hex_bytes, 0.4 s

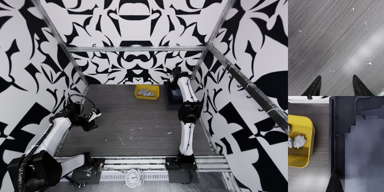R 237 640 589, -4 92 38, 100 3 4, 2. L -361 695 283, 27 93 23, 69 -2 -72, 54. Camera 801, 0 78 62, 100 -1 0

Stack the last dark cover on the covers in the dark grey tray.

7F680880F80C7FF7FAFFF8008008008008008006A7
